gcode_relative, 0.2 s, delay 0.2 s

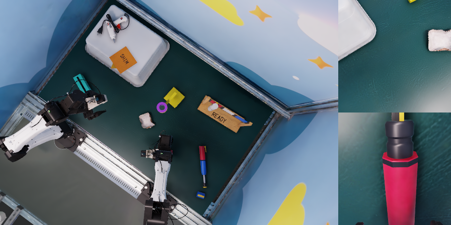R 206 -190 46, -1 -1 -100, 84 55 -1, 57. L 233 193 225, 51 -36 -78, -58 -82 1, 77. Camera 313 -144 1471, 6 4 -100, 58 -81 0

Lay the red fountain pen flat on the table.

T1 G91 G1 X0.0 Y0.0 Z-4.4 A0.1 B-0.1 C0.0 S55.9
T2 G91 G1 X0.0 Y0.0 Z0.0 A0.0 B0.0 C0.0 S77.6
